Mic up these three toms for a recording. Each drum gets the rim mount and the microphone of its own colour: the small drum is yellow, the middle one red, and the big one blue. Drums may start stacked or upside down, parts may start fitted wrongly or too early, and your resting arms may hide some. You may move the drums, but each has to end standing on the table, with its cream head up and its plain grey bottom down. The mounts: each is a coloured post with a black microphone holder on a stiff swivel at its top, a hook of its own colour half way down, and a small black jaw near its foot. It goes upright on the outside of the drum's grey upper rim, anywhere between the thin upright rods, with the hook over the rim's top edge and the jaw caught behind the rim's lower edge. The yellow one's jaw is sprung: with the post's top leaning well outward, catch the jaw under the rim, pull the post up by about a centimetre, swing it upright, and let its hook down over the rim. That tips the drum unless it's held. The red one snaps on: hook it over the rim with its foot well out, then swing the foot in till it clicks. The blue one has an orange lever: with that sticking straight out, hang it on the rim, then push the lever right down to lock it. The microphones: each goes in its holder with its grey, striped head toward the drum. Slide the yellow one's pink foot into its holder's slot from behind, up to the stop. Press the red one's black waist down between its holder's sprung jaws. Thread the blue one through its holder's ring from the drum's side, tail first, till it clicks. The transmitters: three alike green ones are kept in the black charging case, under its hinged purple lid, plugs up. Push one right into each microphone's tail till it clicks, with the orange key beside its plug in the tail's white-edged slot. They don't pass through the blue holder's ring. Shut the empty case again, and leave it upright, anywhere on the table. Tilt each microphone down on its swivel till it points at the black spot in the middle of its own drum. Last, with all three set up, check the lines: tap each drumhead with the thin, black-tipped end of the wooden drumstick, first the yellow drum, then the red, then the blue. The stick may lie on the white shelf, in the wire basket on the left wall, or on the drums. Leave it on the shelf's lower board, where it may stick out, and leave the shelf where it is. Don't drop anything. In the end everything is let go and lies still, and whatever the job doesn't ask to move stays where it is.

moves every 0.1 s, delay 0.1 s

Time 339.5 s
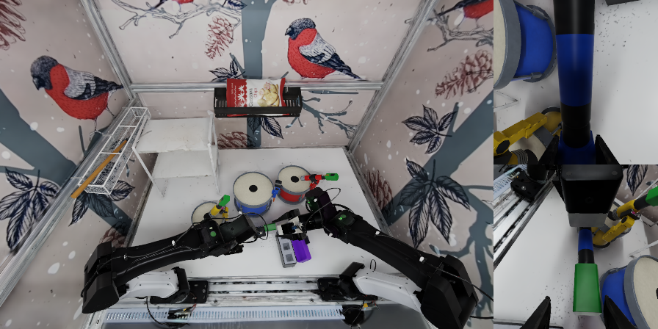C549 R526679327415553502476458588047 L492687325516586548520545413031

R491501509503503501500
R490500509503503501500
R490499508503503501500
R490500507503503501500
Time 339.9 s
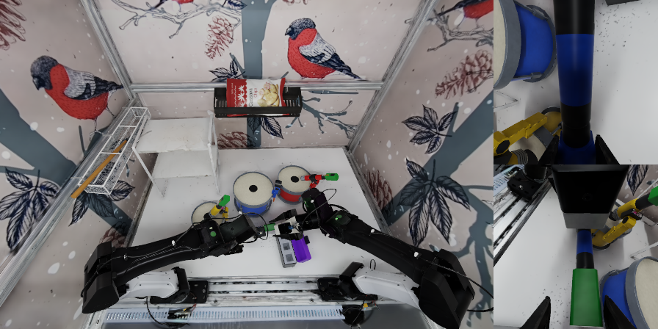C549 R523681327415553502476459588047 L492687325516586548520545413031

R493499507503503501500
R495497508503503501500
R497496508503503501500
R497496507503503501500
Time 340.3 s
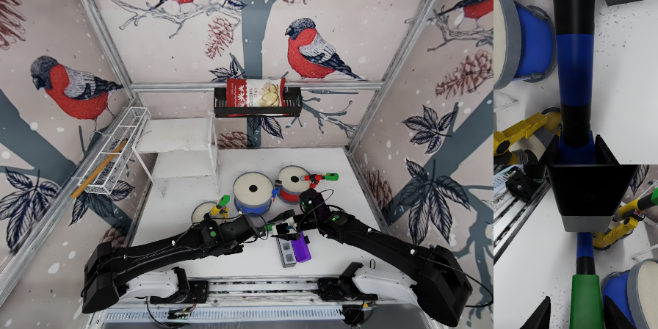C549 R522682327415553502476459588047 L492687325516586548520545413031

R497495507503503501460
R497496507503503501460
R497496505503502501473
R498497503502501501478
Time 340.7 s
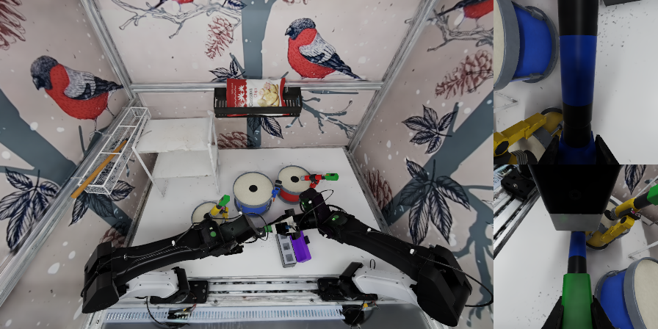C549 R522681328415553504478458588023 L492687324516587547519544412031

R498497502502501501478
R499497502502500501478
R499498502
R499498501
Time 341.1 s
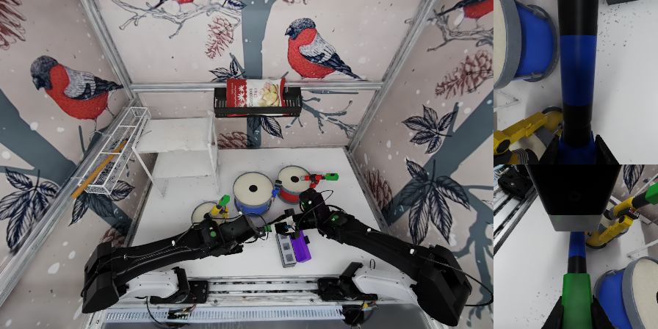C549 R522681329415553505479457588023 L492687325516586548520545413031

R499498501
R499498501
R499498501
hold
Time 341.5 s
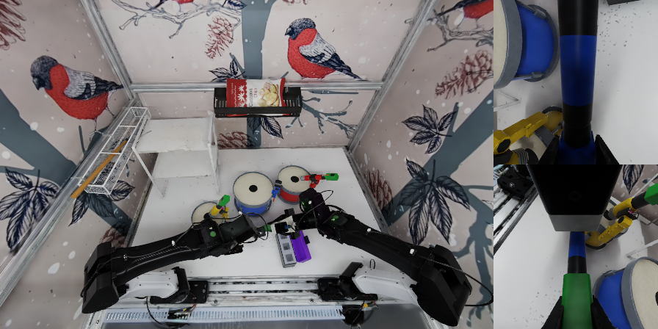C549 R522681329415553505479457588023 L492686325516586548520545413030

hold
R503501503500502499490 L496502498499500502490
R506504506500504497490 L491504497498500505490
R510507508500506496490 L486506496498500507490
R513510510500508494490 L481507495497499510490
R512509509500507494490 L477509493497499512490
R511509509500507494490 L472511491496499514490
R511509508499507494490 L468513490495499516490
R511509508499507495490 L463514489495499519490
R511509508499507495490 L461515488495499520490
R511508508499507495490 L458516488494499521490
R508504506499505496490 L463515488494499519490
R503502498 L469512491496499516490
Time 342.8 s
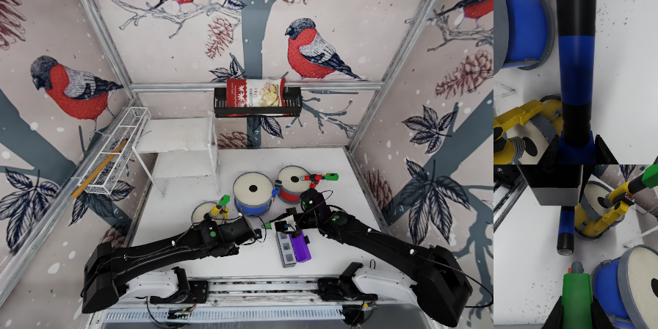C549 R525683333418556513484456588023 L485689323506589545516544412030

R500501494497498500490 L472510493497499514490
R499499494498498501490 L472510494497499514490
R498498495498498501490 L474509495498499513490
R498497495499498502490 L476507496498499512490
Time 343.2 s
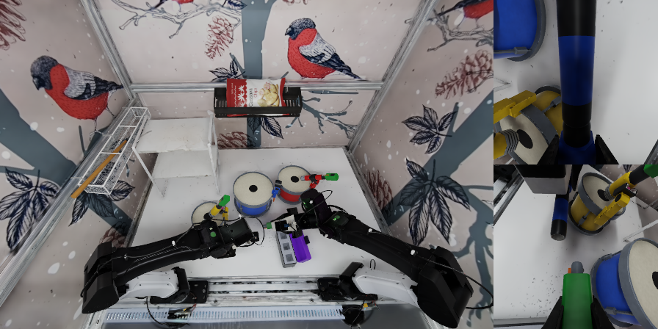C549 R525684332419558513483457589023 L483690321502590543514542411030

R498498496 L479506497499499510490
R498497497 L480505498499499510490
R498498498 L481505498499499509490
R499499499 L482505498500499509490
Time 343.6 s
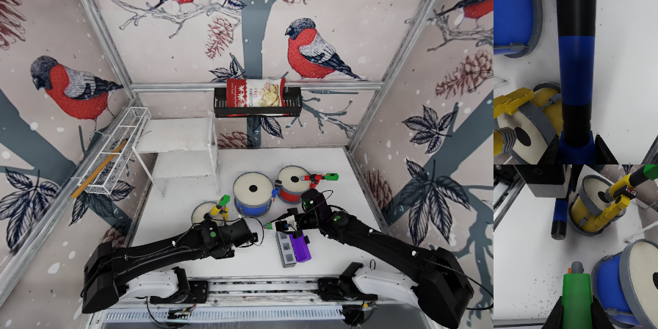C549 R525683332419557512483458589023 L481691321500591542514542410030

L484504499500499508490
L488502499500499506490
L493500500500500504490
L497500500
